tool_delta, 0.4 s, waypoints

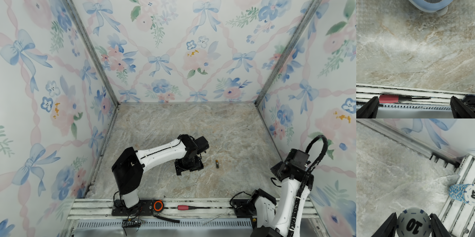R 509 737 239, 44 87 24, 47 0 -89, 39. L 56 768 272, 10 99 -11, 97 -7 24, 87. Camera 875, 0 77 63, 100 0 0

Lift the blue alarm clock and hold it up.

R500500500500500500495 L538508502496497455504
